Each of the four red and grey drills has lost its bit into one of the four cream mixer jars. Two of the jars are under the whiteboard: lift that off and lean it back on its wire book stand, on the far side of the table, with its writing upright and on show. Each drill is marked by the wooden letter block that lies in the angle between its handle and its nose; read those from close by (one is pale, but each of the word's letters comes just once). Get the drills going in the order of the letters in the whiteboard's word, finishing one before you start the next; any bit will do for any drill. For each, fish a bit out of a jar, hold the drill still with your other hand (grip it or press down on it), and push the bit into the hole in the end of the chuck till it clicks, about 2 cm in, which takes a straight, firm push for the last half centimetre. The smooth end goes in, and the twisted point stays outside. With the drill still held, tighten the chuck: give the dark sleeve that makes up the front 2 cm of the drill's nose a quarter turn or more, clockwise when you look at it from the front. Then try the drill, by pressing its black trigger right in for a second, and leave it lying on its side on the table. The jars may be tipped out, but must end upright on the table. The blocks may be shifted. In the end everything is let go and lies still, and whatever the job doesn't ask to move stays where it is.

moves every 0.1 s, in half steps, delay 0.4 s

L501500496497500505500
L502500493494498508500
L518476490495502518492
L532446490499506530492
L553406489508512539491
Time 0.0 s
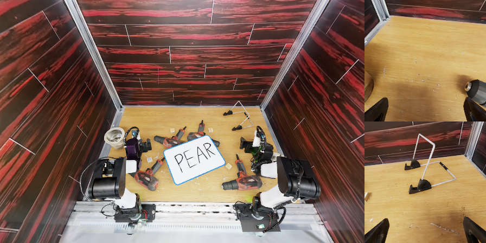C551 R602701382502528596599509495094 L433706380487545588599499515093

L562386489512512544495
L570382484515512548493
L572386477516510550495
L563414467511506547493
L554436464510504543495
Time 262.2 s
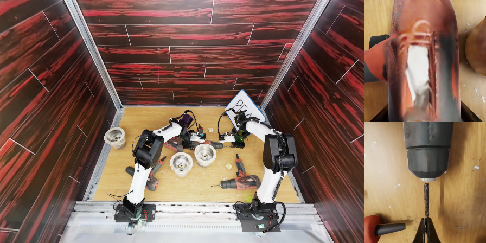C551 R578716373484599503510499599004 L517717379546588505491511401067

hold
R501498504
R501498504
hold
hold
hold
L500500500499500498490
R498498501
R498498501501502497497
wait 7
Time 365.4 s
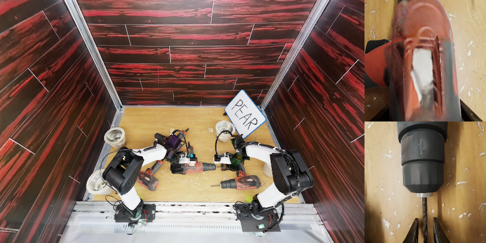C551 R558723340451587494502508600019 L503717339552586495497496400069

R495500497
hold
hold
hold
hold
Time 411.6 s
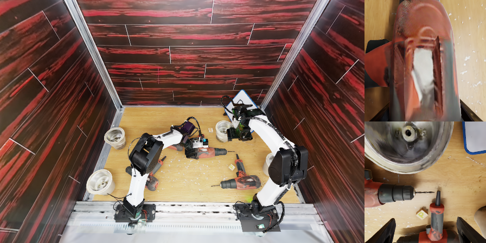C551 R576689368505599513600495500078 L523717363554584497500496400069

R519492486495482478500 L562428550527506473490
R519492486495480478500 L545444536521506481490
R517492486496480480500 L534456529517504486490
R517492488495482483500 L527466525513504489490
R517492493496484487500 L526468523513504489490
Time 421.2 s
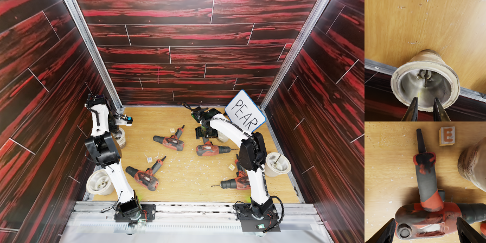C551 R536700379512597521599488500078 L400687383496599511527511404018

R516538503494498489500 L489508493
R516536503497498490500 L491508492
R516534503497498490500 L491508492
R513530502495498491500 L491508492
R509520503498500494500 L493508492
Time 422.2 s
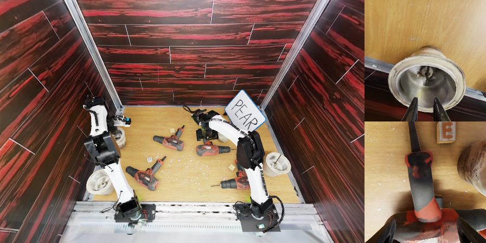C551 R538706380516597519599483501078 L396689382495599510528511405018

R499496498
R499496498
R499496498
R499496498
R500494500
R498494501
R497498505
R497500509503498503500
R498516513
R501530516505498503500
R509542514
R509544514503498501500
R505530515
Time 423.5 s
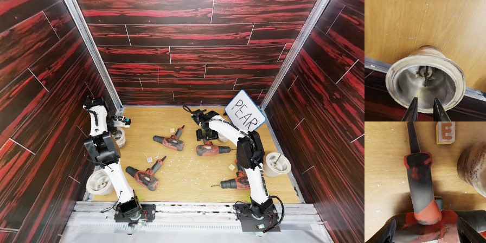C551 R538707381517597519599483501078 L396690382495599510528511404018

R501524516
R500526513
R501526508
R502526508497500499500
R502524508
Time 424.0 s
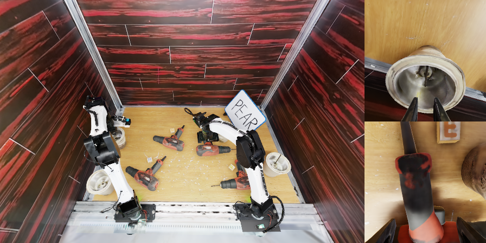C551 R540713382516597520599483501078 L396690382495599510528511404018

R502528508
R502530508
R504532505
R507534502
R506532500495500497500
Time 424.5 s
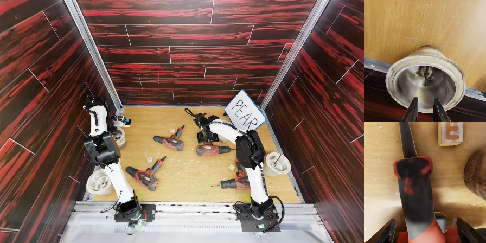C551 R540715383516596521599484501078 L396690382495599510528511404018

R504528499495500497500
R503524501
R502522499
R502522499495498497460
R502522499495498497460
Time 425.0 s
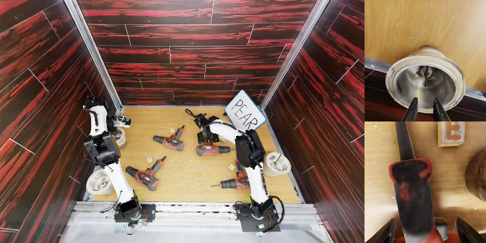C551 R541717383516596521599484501078 L396690382495599510528511404018

R502520499495500497460
R508518499496500495460
R508518499496500495460
R508518499496500495460
R508518499
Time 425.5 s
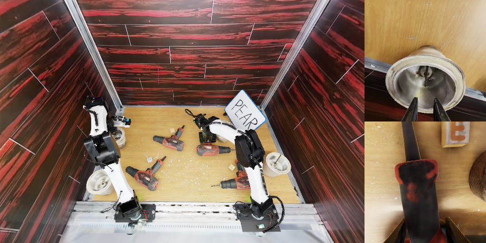C551 R540718383515597521599485501049 L396690382495599510528511404018

R508518499
R508518499
R508518499
R508518499
R508518499
R508518499
R508518499
R508518499
R508518499
R508518499
R508518499
R508518499
R508518499
R508518499
R508518499
R508518499
R508518499
R508518499
R508518499
R508518499
R508518499
R508518499
R508518499
R508518499
R504508499499500498526
R500498500500500500526
R500498500500500500523
R494492500
R492486501
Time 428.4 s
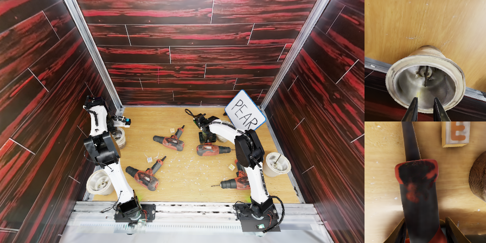C551 R540718383515597521599484501050 L396690382495599510528511404018

R492486501
R492484496
R496480493499500503500
R496466489 L497502503
R497450484498500501500 L495504506502504499500
R495428483 L492518509504508499500
R493408483501502502500 L488530510506512498500
R491388480501502502500 L486546509506512498500
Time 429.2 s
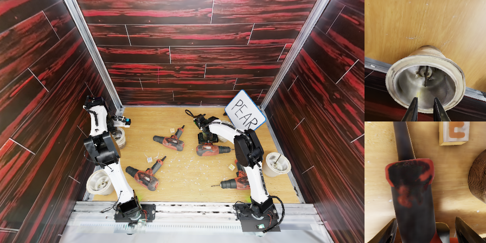C551 R541719383517597520598483501074 L396690382495599510528511404018

R492374475501502502500 L482548510506508498500
R496396474 L483528514508506499500
R490400474504498505500 L486522517509504501500
R479400475507496508500 L492524515508502499500
R471404482511496509500 L495526510
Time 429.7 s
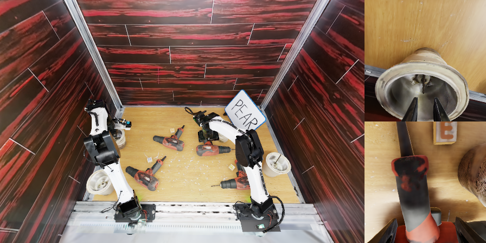C551 R541711382518597517598481502074 L396696381497600508524508403018

R454406473518488515500 L495522510
R442416457518484517500 L494516513506500500500
R437426453519480519500 L494514513
R430442447519476519500 L493512511
R430458445519474521500 L494514508
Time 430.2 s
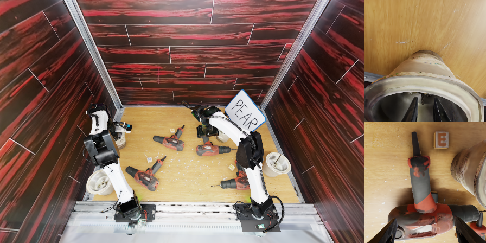C551 R537697381516597520598483504074 L395702381497600508522509403018

R427468441519472521500 L494516508
R420470441520472523500 L494514508504500499500
R417470445521470525500 L494512508
R419472444521470525500 L495512506
R421474443521470527505 L497516503499500496500
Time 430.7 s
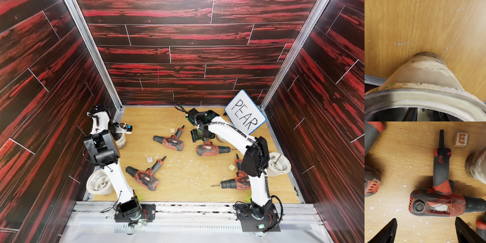C551 R527691371507596529598488517074 L395704381497600509522509403018

R421476443519470527505 L498516501
R421474443519472527500 L498518501497500497500
R419476444520470529500 L498518501
R420476441520470529500 L498518501
R423476443520470529500 L498518501
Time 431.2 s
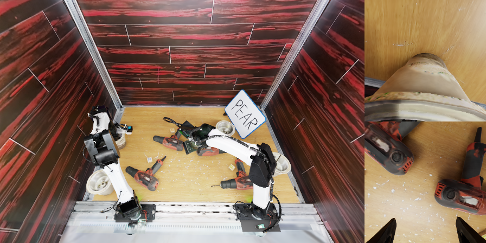C551 R514692357494593536593493536077 L395706381497600509522509403018

R421472443520470531500 L498518501
R419472444520470531500 L498516501
R424472445520472531500 L498514501
R421472443520472531500 L498514501499500496482
R423472443521472533500 L498512501499500496482
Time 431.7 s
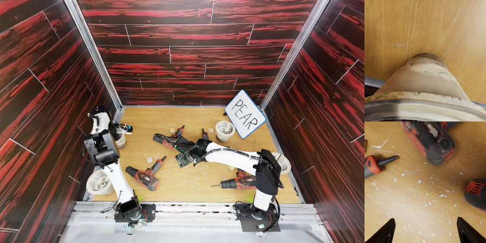C551 R503696344479590539585497553078 L395706381497600509522509403018

R424468445521472533500 L499514498497500497494
R422468445521472533505 L499514503
R417466445522472535505 L499514503
R417470445520472536500 L498514501
R422484447519474532500 L498514501
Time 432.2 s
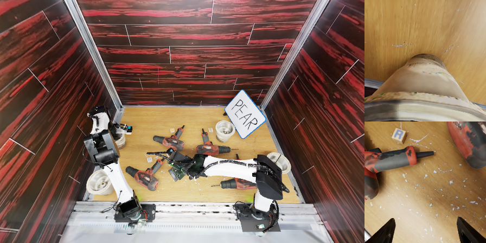C551 R491701331463584539572499569078 L395706381499600509522509403003

R429494454515476529500 L498514501
R435502460514480525500 L498514501
R445502465511484522500 L498514501
R455492477508488518500 L500512500
R463490482507490517500 L500514500
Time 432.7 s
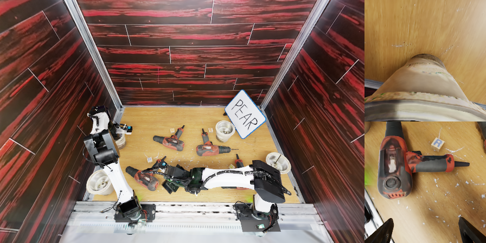C551 R480702319446575538558501581083 L395706381499600508522508403003

R470492484504492513500 L499514498
R476498483504494511500 L499514498
R479502481503494510500 L499514498
R479502481502494508500 L500514500
R480500483502494508500 L499514498
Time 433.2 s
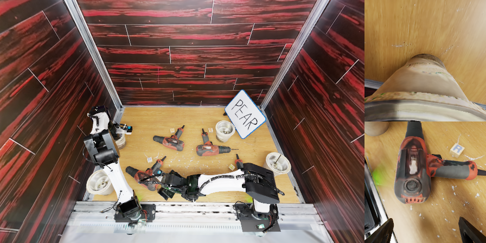C551 R473706314439570536551500586083 L395706381499600508522508403003

R480498483502494508500 L499512498
R481494485503496510500 L499514498
R482490489501496510500 L500514500
R484486490501498510500 L499514498
R487486494501498510500 L500514500
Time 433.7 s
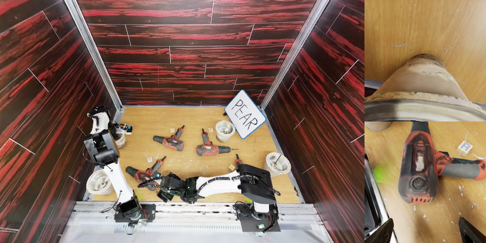C551 R472709312438570535548498588083 L395706381499600508522508403003

R487486494501498510500 L499514498
R487486494501498508500 L499514498
R487486494501498508500 L499514498
R490488495500498506500 L500514500
R494492495 L499514498
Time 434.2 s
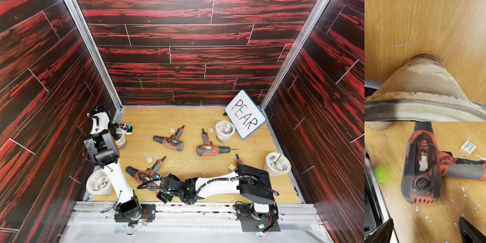C551 R471710311438570535547498588083 L395706381499600508522508403003

R497494499 L499512498
L499514498
L499514498
L500514500
L499514498
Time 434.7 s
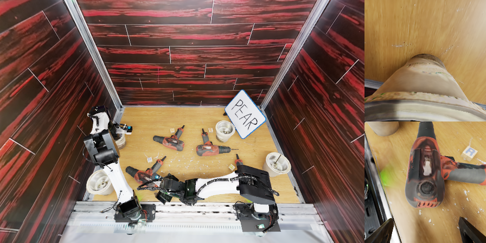C551 R469709311435567535547500588083 L395706381499600508522508403003

R498500501 L501512497
R494500502501500502500 L501510496
R480508509 L503502495
R466518517501502502500 L502494493
R453534523 L504480492495500497497
R445540530 L505468490
R448538527 L509444489495500497497
R453532530 L512424486
R466516524 L512426490
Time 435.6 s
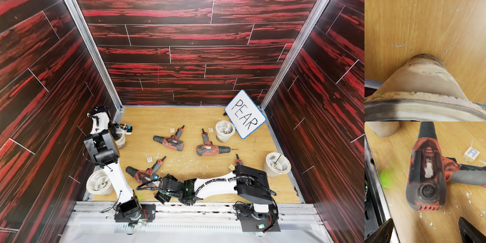C551 R467711311435567535547499588083 L395706381499600508522508403003

R474506517 L512428490
R479500513 L513432489
R479500513 L513428496
R483506512 L513434496
R487506512498502501500 L515450493
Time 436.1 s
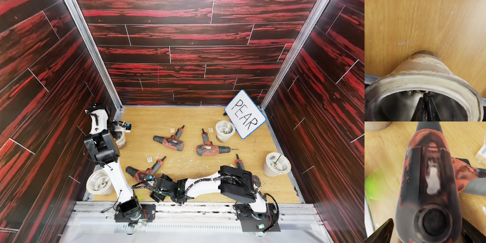C551 R461719314436568535547499588083 L395700381500600505522505403003

R489504512 L515458493500500500497
R489500512 L513460496503500501497
R491502511 L511458503
R493506511 L510454505508500504497
R496506508 L510454505508500504497
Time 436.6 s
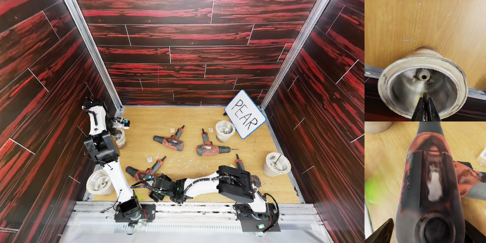C551 R459719314435567535547499588083 L395693381500600506522505403003

R499506504 L511458503508500504497
R502504499 L511460501505500503497
L511464501
R502502499500500500460 L510466499
R500502500500500500460 L511470496
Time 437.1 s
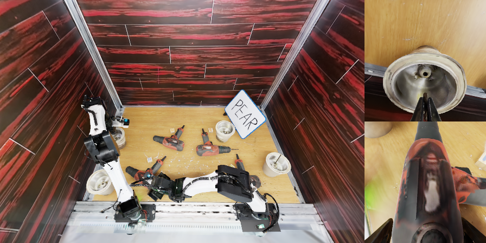C551 R458719316434567535547500588083 L395691382500600506522506403003

R500502500500500500460 L512472498
R500502500500500500460 L510472499
R500502500500500500460 L506474500505500503497
L502478499
L499480498
